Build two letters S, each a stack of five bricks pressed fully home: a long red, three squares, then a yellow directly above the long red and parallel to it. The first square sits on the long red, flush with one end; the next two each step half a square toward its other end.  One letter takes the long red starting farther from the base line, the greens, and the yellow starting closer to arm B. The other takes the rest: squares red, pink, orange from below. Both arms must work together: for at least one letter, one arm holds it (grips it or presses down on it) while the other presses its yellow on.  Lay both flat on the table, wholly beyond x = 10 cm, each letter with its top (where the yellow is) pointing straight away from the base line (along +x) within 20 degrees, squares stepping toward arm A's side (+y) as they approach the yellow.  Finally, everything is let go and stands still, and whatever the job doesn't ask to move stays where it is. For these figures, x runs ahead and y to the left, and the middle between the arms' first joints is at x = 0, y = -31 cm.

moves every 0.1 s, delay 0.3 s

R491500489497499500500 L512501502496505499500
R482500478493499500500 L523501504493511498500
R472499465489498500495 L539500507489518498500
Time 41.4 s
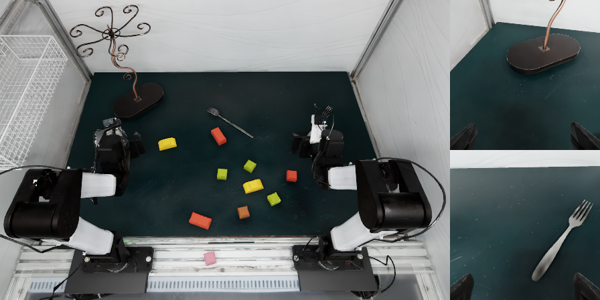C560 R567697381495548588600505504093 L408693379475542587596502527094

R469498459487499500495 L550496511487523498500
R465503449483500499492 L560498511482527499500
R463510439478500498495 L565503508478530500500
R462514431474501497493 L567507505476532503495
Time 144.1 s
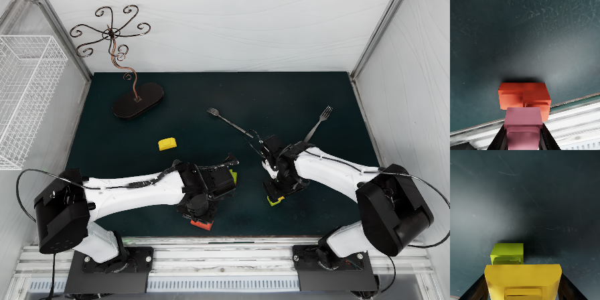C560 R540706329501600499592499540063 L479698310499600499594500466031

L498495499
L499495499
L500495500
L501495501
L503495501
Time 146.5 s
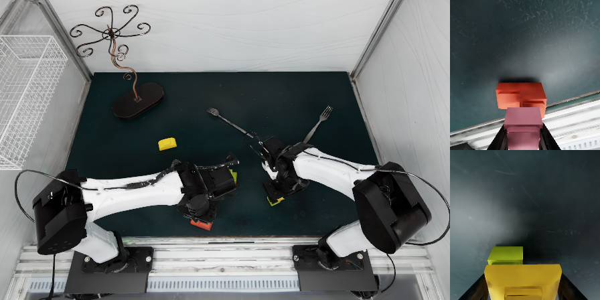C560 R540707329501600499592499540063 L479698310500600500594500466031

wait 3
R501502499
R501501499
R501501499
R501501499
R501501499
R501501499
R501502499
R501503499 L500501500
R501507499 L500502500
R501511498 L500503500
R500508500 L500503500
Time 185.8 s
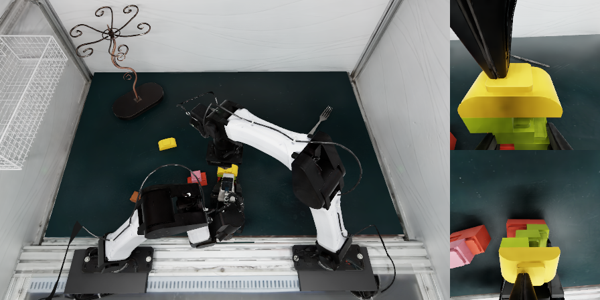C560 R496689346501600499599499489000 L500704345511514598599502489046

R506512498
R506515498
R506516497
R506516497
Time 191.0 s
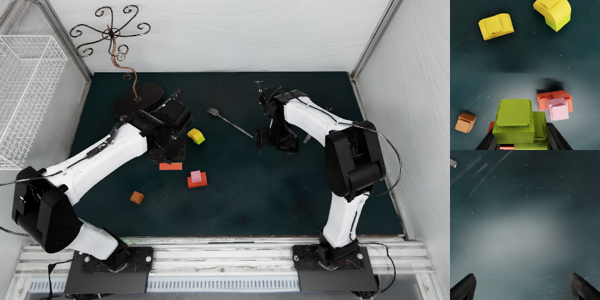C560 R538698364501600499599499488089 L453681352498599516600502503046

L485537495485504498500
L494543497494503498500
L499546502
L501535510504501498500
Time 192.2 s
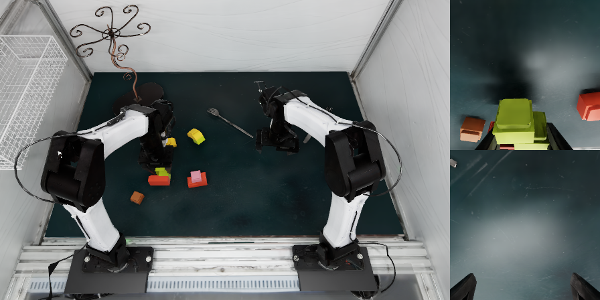C560 R538698364501600499599499488089 L444702349501598483600499500046

L497500505
L498499503
hold
hold
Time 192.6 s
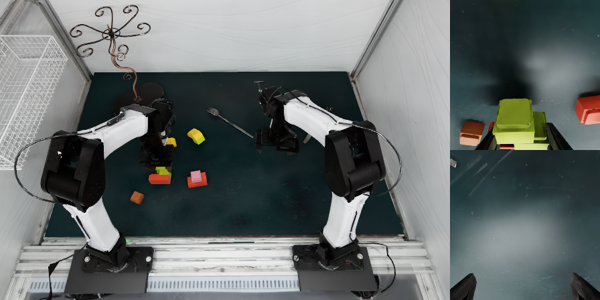C560 R538698364501600499599499488089 L444702351502599485600498501046

hold
R490499503502497500500
R480498506503493500500
R463497512506486500493
R448495519510481500493
R437496524512476501490
R436497526513474500494
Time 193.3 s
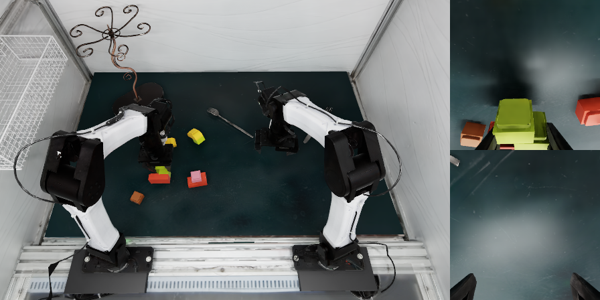C560 R534697364501600500600499492087 L444702351502599485600498501046

R435496529514474501491
R434496529515473502494
R433495529515473503490
R432496528515472503493
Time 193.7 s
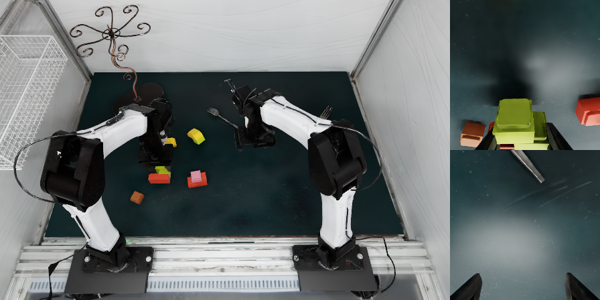C560 R514696369497599510598501518075 L444702351502599485600498501046

R432496528514473504491
R434496526513473504494
R441498523512476505493
R446499519510478505500
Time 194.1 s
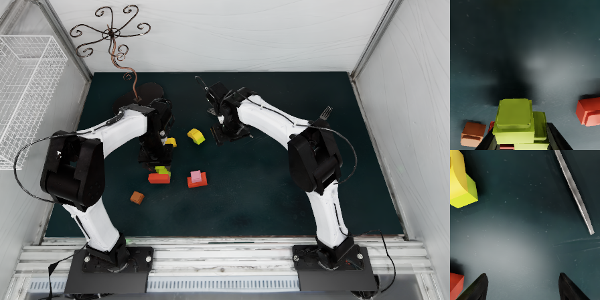C560 R494694377488597520590502544064 L444702351502599485600498501046

R459509513507483504500
R468518509505488503500
R477524503503492502500
R480524502502495502500
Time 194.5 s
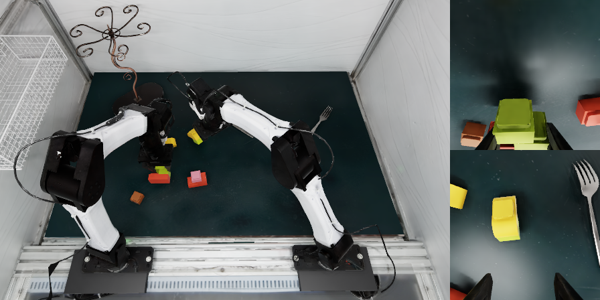C560 R479693383479594527579500561057 L444702351502599485600498501046

R484519501502496502500
R487515500501497501500
R489512500
R489510500
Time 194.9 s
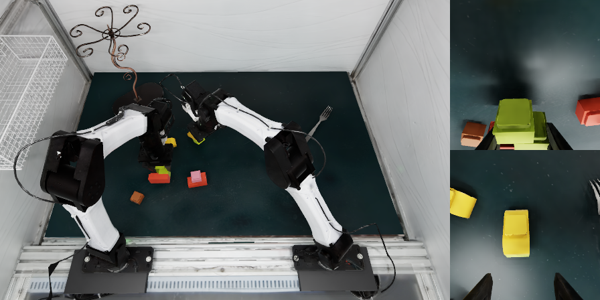C560 R475697384477594527576499565057 L444702351502599485600498501046

R489509501
R489508501
R490507501
R492501501
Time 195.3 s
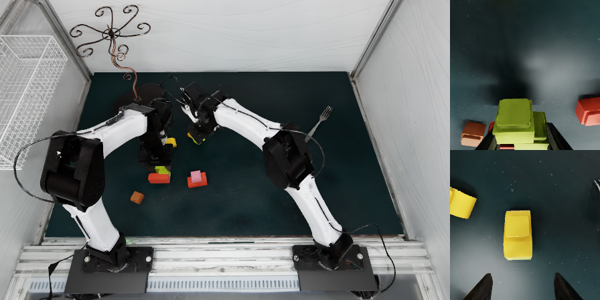C560 R475699383478594527575499566057 L444702351502599485600498501046

R495495503502499502500
R497493504502500502500
R499494503
R500496501
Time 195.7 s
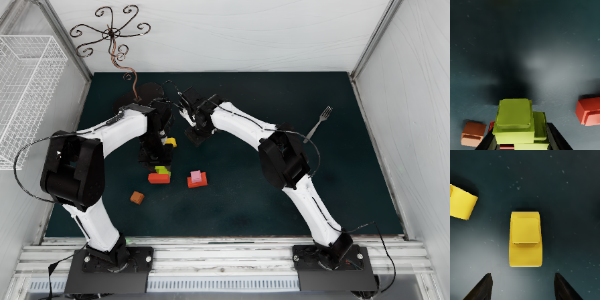C560 R473702383477594526574499567057 L444702351502599485600498501046

R501497500
R502498500
R502498500
R502498500
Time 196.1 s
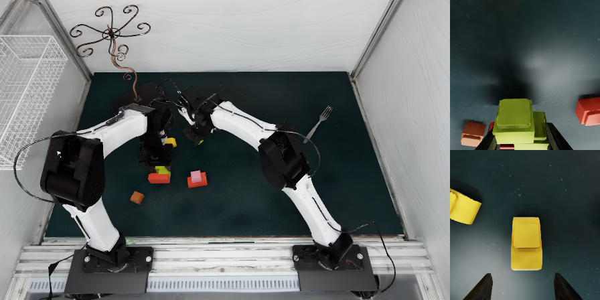C560 R472701384476593527574499567057 L444702351502599485600498501046

R501498500
R501498499
R501498499
R501498500
R501498500
R501498499
hold
R500502504
R500506510
R498511511
R497519511
R499532509
R499538508498501498500
R497536508
R496530508
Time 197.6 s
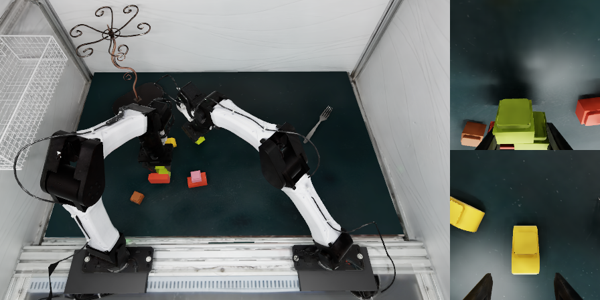C560 R471700386475592529574500567057 L444702351502599485600498501046

R497526508
R498525507
R499521506
R499517505
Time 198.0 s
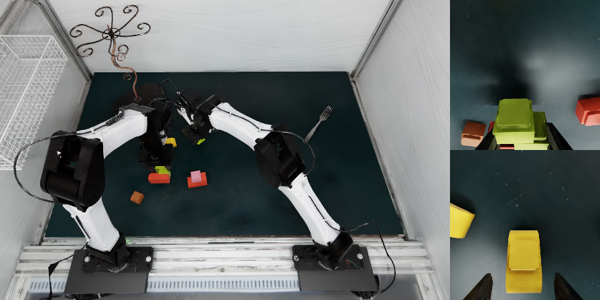C560 R470706387475593528574500567057 L444702351502599485600498501046

R499514505
R499513505
R500514505
R500514505
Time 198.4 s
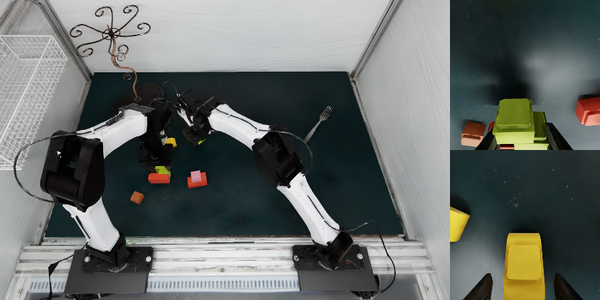C560 R470707387475593528574500567057 L444702351502599485600498501046

R501514503
R502510502
R501504501
hold
R499498500
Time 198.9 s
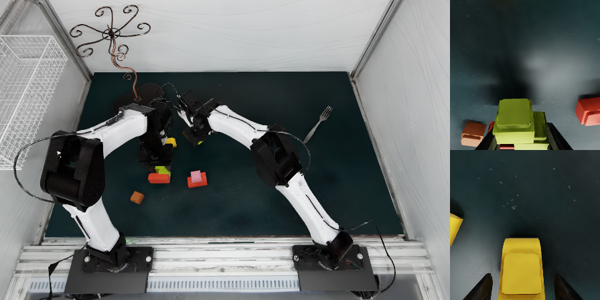C560 R470711388476593528575499566057 L444702351502599485600498501046

R499498500
hold
hold
hold
